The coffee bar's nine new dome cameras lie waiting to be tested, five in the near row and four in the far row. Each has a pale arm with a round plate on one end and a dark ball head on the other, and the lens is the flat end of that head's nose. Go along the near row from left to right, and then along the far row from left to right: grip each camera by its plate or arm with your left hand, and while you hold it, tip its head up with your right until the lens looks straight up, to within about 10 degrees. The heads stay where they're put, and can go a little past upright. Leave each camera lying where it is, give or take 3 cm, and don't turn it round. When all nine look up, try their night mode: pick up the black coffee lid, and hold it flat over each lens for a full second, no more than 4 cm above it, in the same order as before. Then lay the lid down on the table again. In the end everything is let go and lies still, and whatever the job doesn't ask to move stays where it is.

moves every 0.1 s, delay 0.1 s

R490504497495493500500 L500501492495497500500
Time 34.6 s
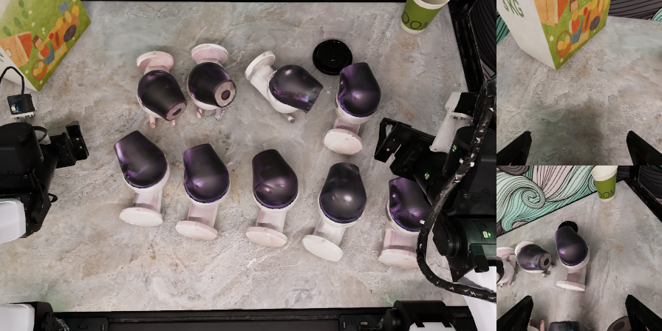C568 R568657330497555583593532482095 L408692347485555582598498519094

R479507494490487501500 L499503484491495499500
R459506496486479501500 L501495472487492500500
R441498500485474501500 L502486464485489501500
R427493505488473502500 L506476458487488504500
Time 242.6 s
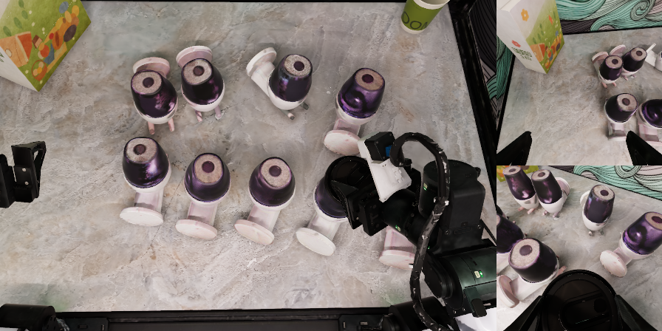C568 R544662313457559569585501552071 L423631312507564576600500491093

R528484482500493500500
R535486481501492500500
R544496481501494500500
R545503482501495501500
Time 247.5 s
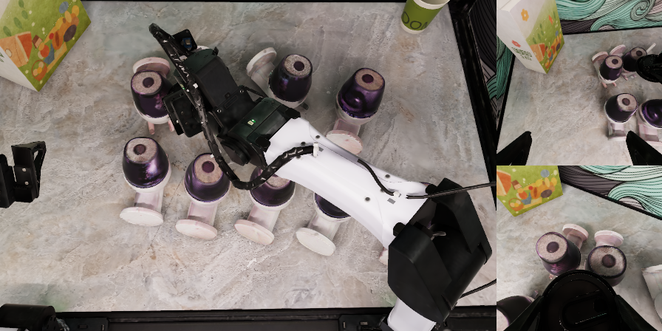C568 R474662352459564565585502552071 L423631312507564576600500491093

R448491531505503500500
R463485525506503502500
R485485518507504502500
R496486515508504503500
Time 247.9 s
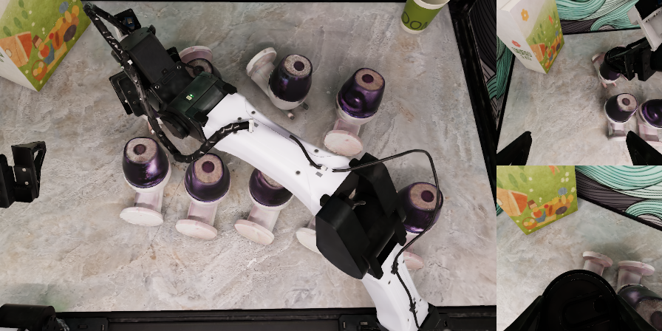C568 R456661360456562565584503554071 L423631312507564576600500491093

R502500511506504501500
R502509509505504500500
R502508509504504499500
R501501509505503500500
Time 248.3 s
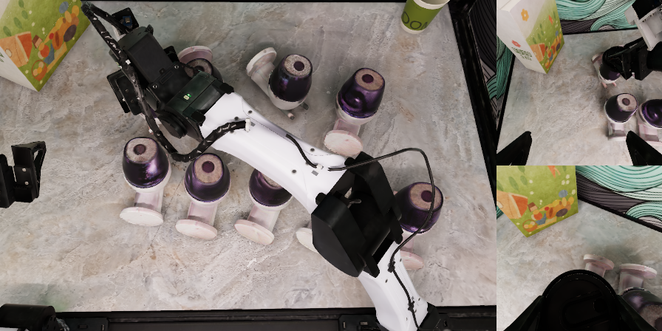C568 R455662360457562565584502554071 L423631312507564576600500491093

R501495510506504501500
R500495510506503501500
R500495510506503501500
R501496510505504501500
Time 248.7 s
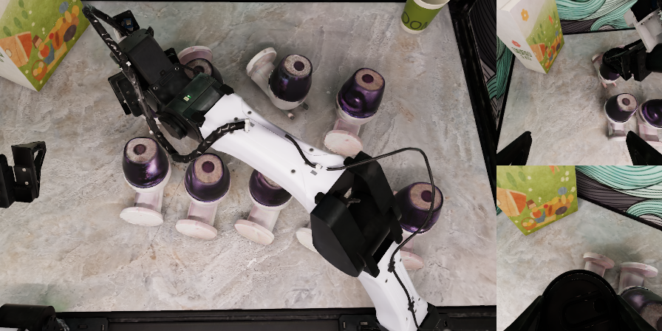C568 R455663360457562566584502553071 L423631312507564576600500491093

R501497508505503500500
R501500505503502500500
R500502503
R500503502
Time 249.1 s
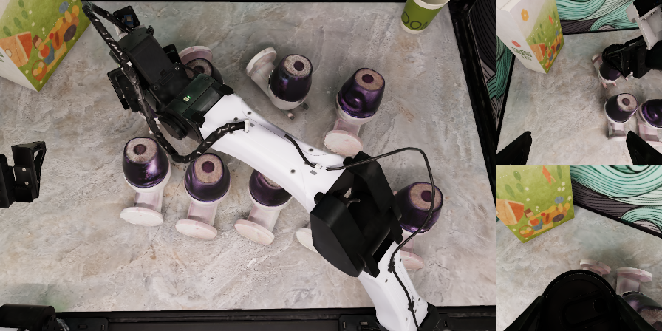C568 R455661362458559569586501551071 L423631312507564576600500491093

R500502501
hold
hold
hold
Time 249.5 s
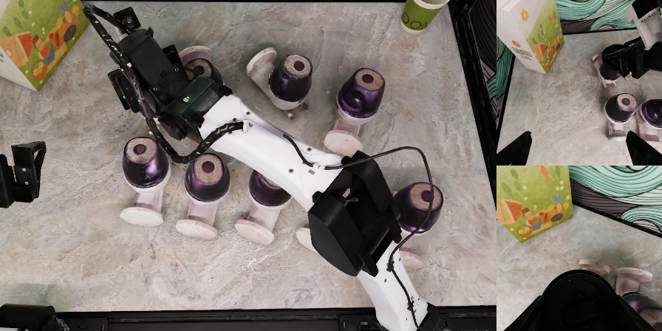C568 R455662363458559570586501551071 L423631312507564576600500491093

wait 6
R499500498
R499499498499499499500
R512481501501498501500
R524463505503497502500
R543463511504497504500
R561463516506498505500
R559474515505500505500
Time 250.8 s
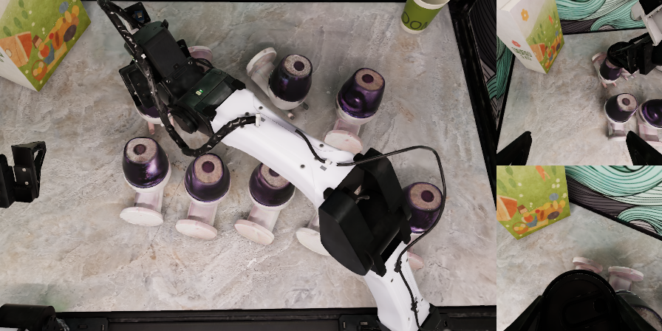C568 R463661365458560568585500553071 L423631312507564576600500491093

R546484512504500504500
R521499503502499502500
R504511494500498501500
R497503492501497502500
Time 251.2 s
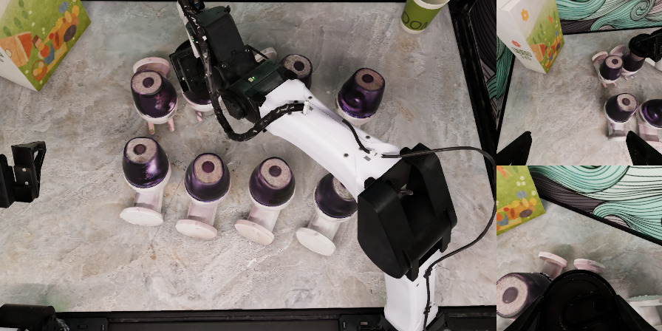C568 R480663371461560570587499549071 L423631312507564576600500491093

R496494494502498503500
R495488496502498503500
R496487496502499503500
R496487496502499503500
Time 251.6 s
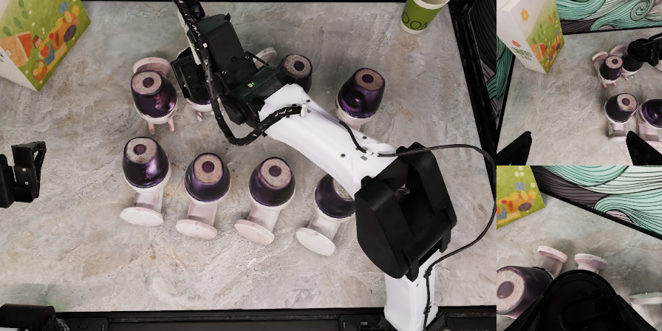C568 R480665370461561569587499549071 L423631312507564576600500491093

R496487496502499503500
R497488496502499502500
R499488497
R500489498
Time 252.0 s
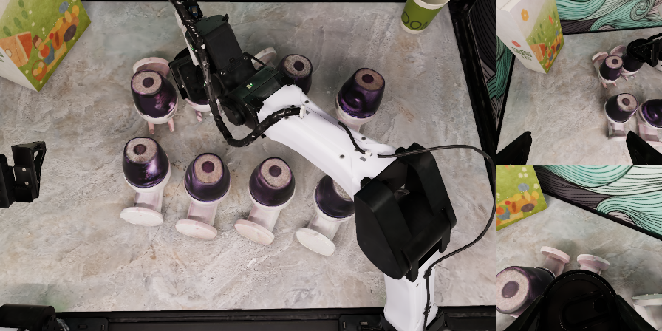C568 R478665369460560569586500550071 L423631312507564576600500491093

R501492499
R501496499
hold
R501503500
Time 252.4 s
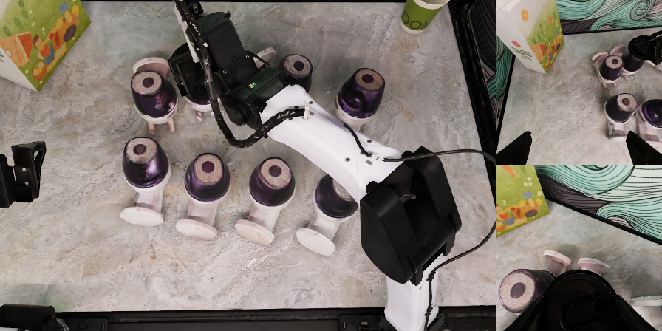C568 R478661369459558570586500550071 L423631312507564576600500491093

R501503500
R501503500
R501503500
R500502500
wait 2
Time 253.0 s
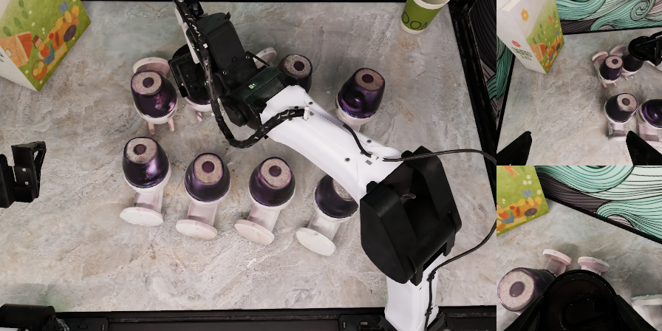C568 R479662369459559570586500551071 L423631312507564576600500491093

R500501500
R500501499499499500500
R512488498500499500500
R524475498501499501500
R544470500503500501500
R561470505504501502500
R571483507503502501500
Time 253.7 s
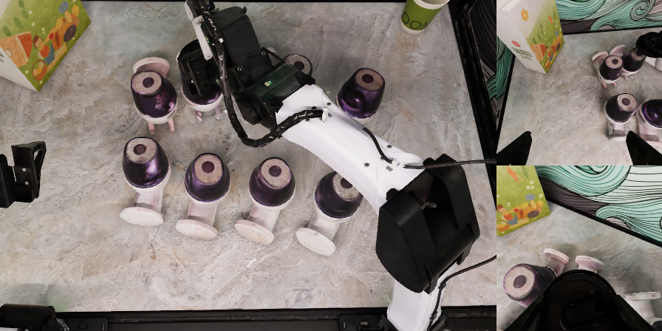C568 R486656368458558570586501551071 L423631312507564576600500491093

R570494508502501500500
R566504507502501499500
R564508506502500499500
R554509505501501500500
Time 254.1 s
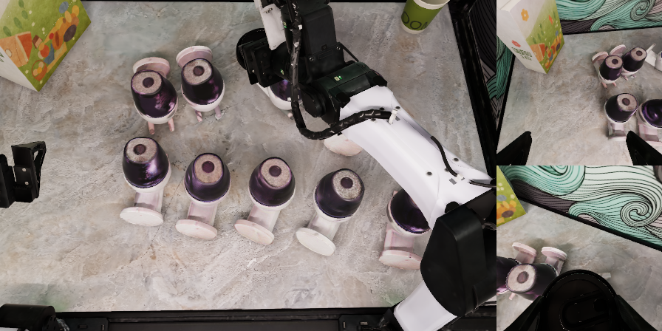C568 R511655371462557573589501546071 L423631312507564576600500491093

R543507506502501500500
R522511504501500500500
R508517501499499499500
R500513500
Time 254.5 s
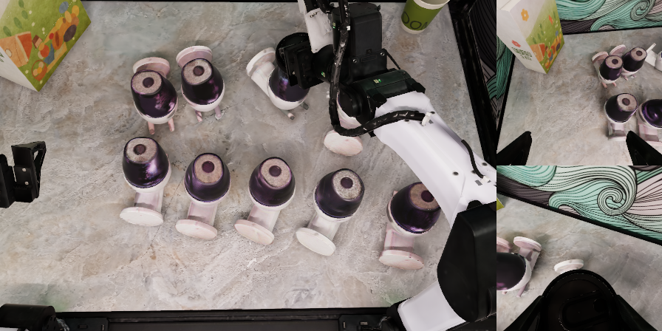C568 R526659372466559574591500541071 L423631312507564576600500491093

R499508502
R499505503
R499506502
R499506502
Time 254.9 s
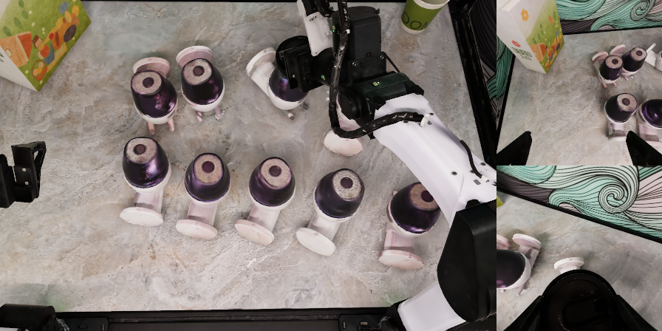C568 R526660372466559573591500542071 L423631312507564576600500491093

R499506502
R500506502
R500507501
R500508501
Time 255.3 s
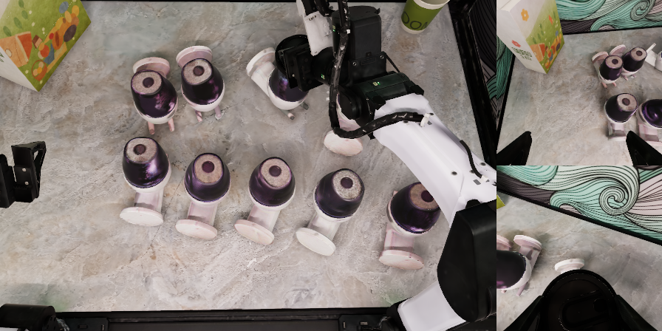C568 R525660372465558574590500543071 L423631312507564576600500491093

R500507500
R501505500
hold
hold
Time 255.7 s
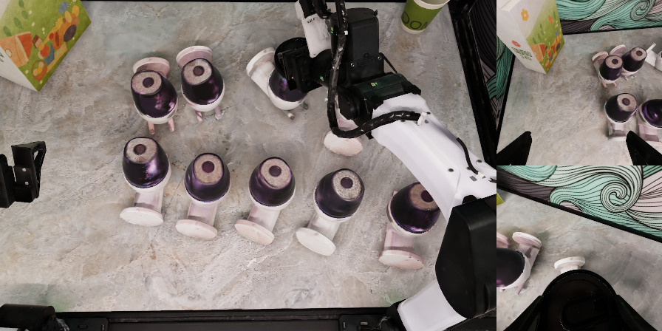C568 R525662372465559573590500543071 L423631312507564576600500491093

hold
R500500499
R499501498499499500500
R510490493
R521478489501499500500
R542475485501500500500
R558472482503502501500
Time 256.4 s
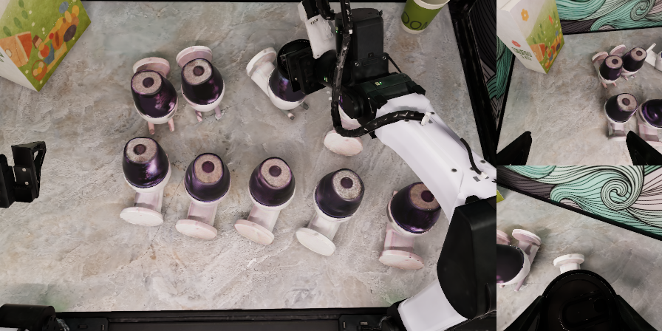C568 R528662371465560572590501544071 L423631312507564576600500491093

R566480482504503501500
R565490482503503500500
R551500485501502500500
R540501489501501500500
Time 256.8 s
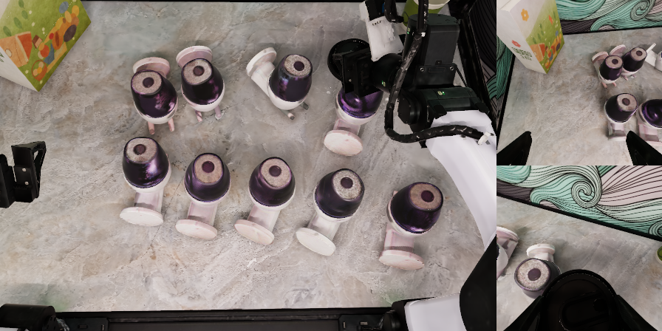C568 R554659368471558576594500535071 L423631312507564576600500491093

R520505492500500500500
R506508494500499500500
R498503496
R497497498
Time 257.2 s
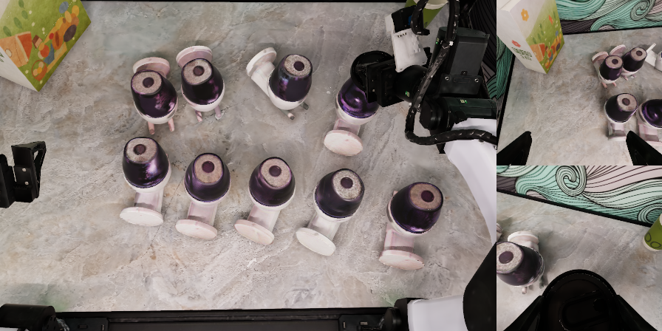C568 R561663366472560575594501534071 L423631312507564576600500491093

R497492500
R498492500
R498492499
R498493499
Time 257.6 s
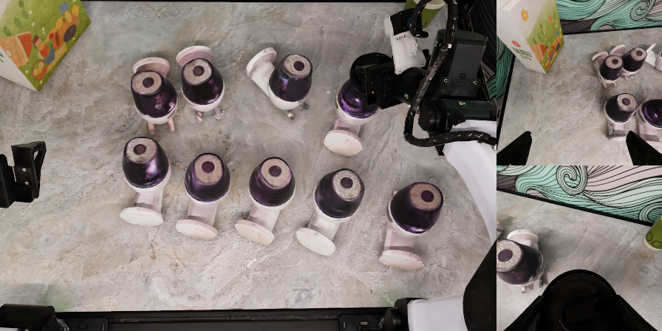C568 R560664366472560575594501534071 L423631312507564576600500491093

R498493499
R498493499
R499494499
R499494499
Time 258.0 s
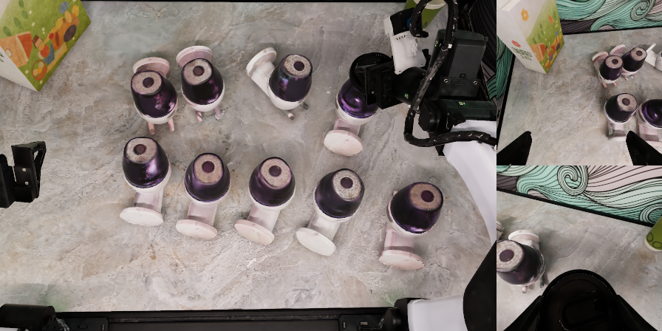C568 R560663366472560575594501535071 L423631312507564576600500491093

R499496499
hold
hold
hold
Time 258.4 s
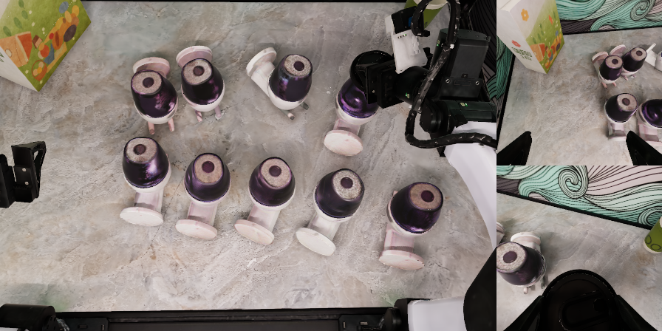C568 R560662366471559576594501535071 L423631312507564576600500491093

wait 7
R498504498498499500500
R496507495497497500500
R490501503495487501500
R485496511492478501500
R481493534493467502500
R480499549493459504500
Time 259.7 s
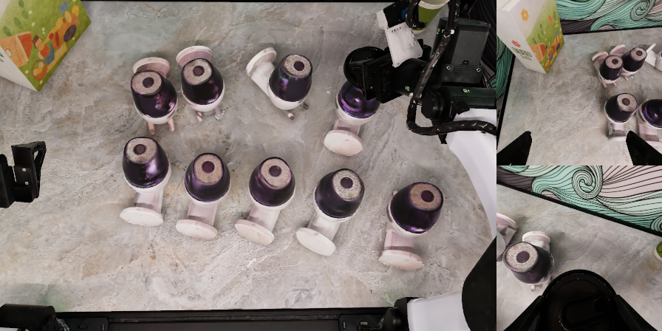C568 R556659369461560570588501547071 L423631312507564576600500491093

R483518558494458503500
R484534557495459503500
R487554548499467502500
R491565541503474501500
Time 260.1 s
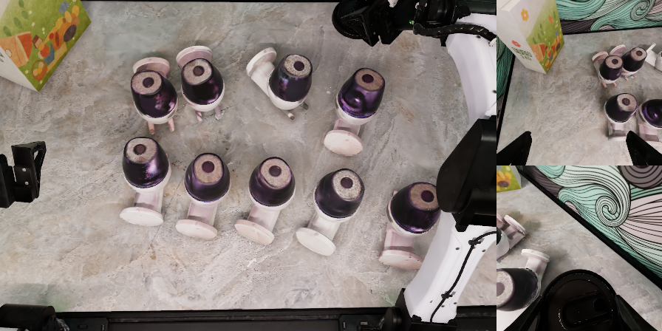C568 R551659395438559553564498577071 L423631312507564576600500491093

R496581524501484501500
R500587518502490501500
R502579506498495502500
R503567501497498502500
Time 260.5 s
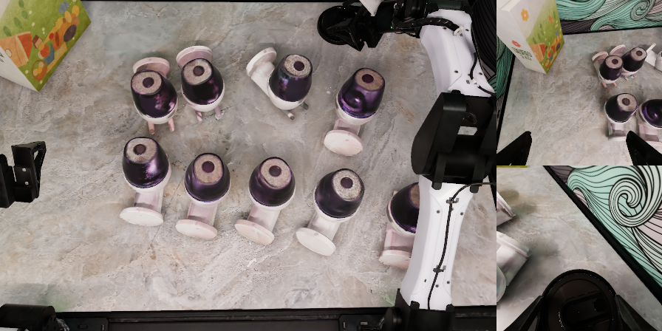C568 R549681404431558543550496587071 L423631312507564576600500491093

R503549498496499502500
R503537497496500502500
R503529497497500502500
R503529496496500502500
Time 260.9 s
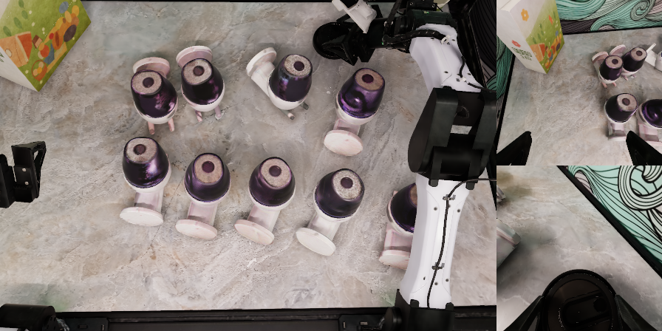C568 R549692404430558542549496587071 L423631312507564576600500491093

R503529494494500503500
R503527494494500503500
R503527494494500503500
R503527493493500503500
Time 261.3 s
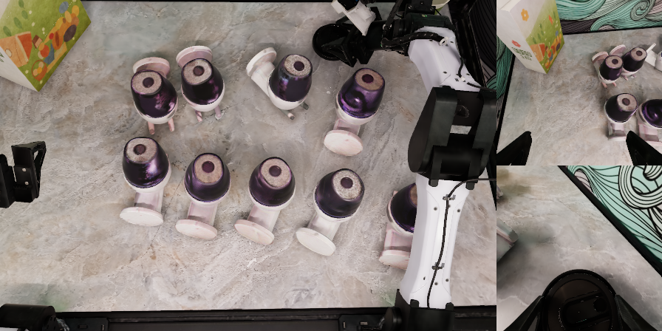C568 R549694404430558542549495587071 L423631312507564576600500491093

R503527493493500503500
R503526493493500502500
R503525493493500502500
R503525493493500502500
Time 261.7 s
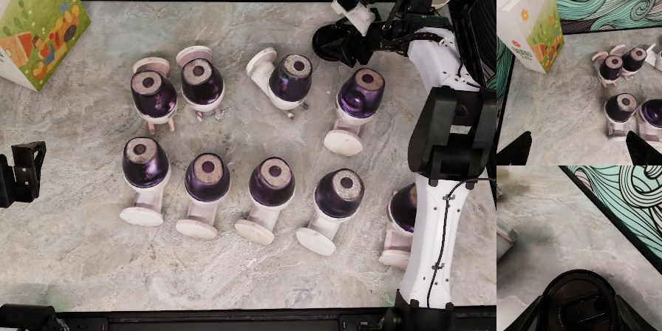C568 R549694404430558542549495587071 L423631312507564576600500491093

R503522494494500502500
R503514495495500502500
R502504497
hold
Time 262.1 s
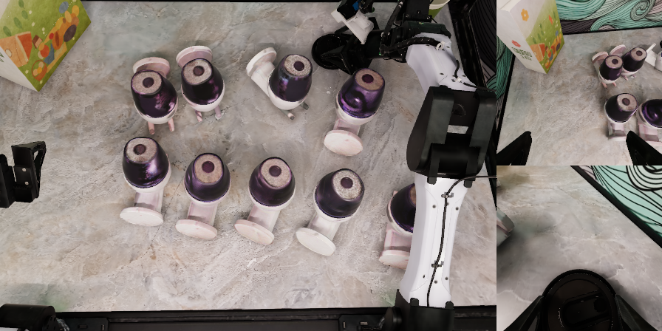C568 R550700403429558539549501587071 L423631312507564576600500491093

hold
hold
hold
hold
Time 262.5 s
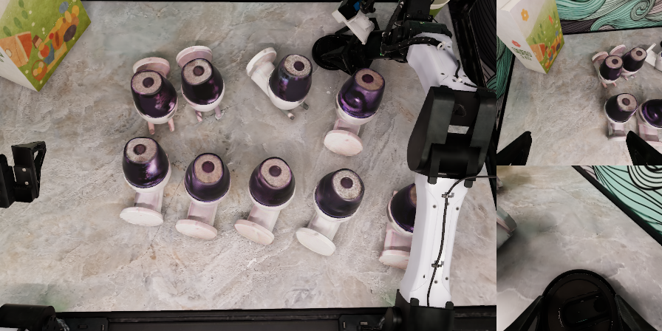C568 R550700402429558539549502587071 L423631312507564576600500491093

hold
R500500501500501499518
R500500501501501499518
R500483503504501499511
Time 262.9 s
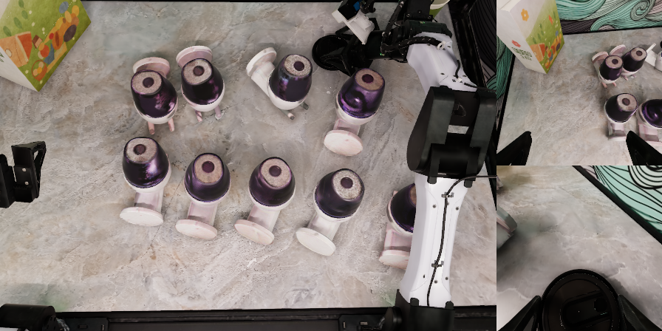C568 R550700402428559538549502587082 L423631312507564576600500491093

R501466505508501499500
R501447507512501498500
R502428508515501498500
R502414508518501498500
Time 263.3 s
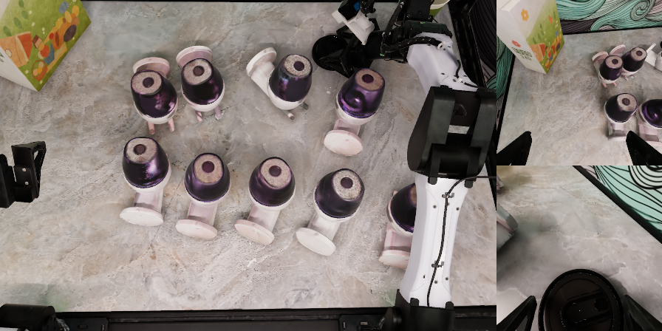C568 R550699402429558539549501587088 L423631312507564576600500491093

R502408507519501498500
R501423505516501498500
R500441503513501498500
R500460502509501499500
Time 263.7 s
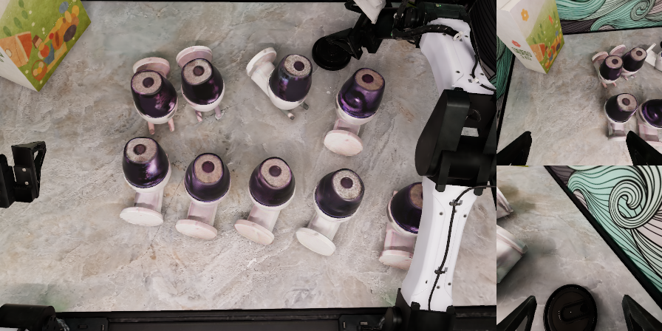C568 R550679404429553546549489587088 L423631312507564576600500491093

R500469502507501499500
R501470502507501499500
R501470502507501499500
R501470502507501499500
R500470502507501499500
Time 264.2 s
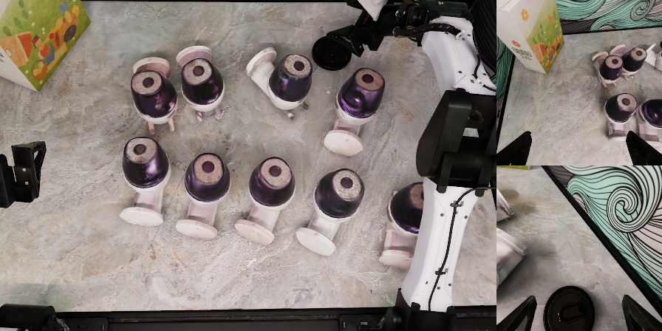C568 R550679404429553547549489587088 L423631312507564576600500491093

R500472502506501499500
R501478502505501499500
R501490501503500499500
hold
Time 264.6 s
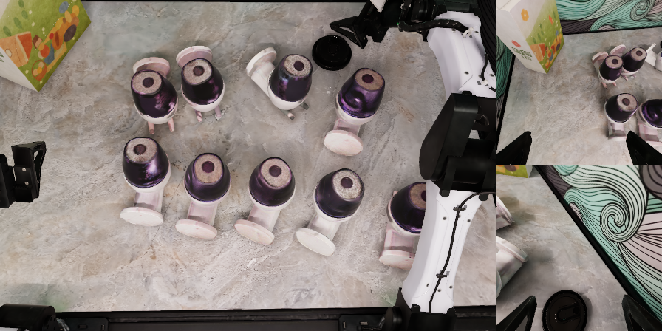C568 R550670404430551550549483585088 L423631312507564576600500491093

R500506501
R500506501
R500506500
R500506500
R500505500
R500505500
R500505500
R500505500
R500505500
R500505500
R500505500
R500504500
R500503500
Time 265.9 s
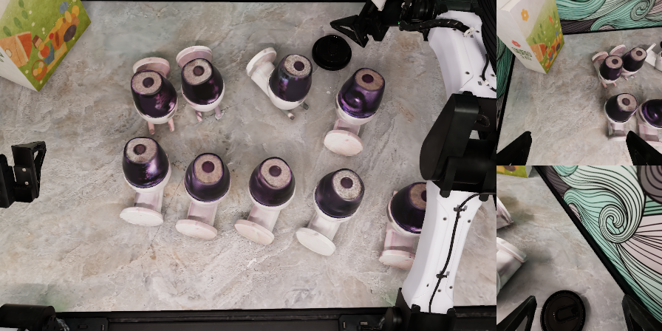C568 R550671404430551550549483586088 L423631312507564576600500491093

hold
hold
hold
hold
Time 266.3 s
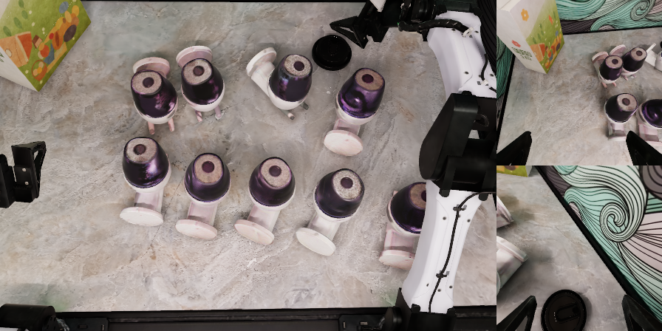C568 R550671404430551550549483586088 L423631312507564576600500491093

hold
hold
hold
hold
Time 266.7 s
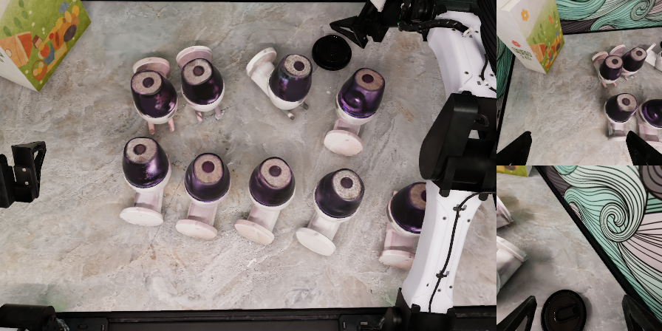C568 R550671404430551550549483586088 L423631312507564576600500491093

done
